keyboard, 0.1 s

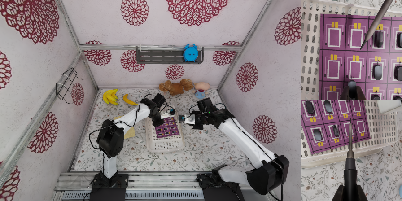R 237 691 410, -34 86 38, 5 -38 92, 15. L 71 746 434, 37 92 9, 22 0 -97, 9. Camera 886, 0 77 64, 100 -1 0

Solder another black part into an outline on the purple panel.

R> x15 L> d2 f2 w1 x5
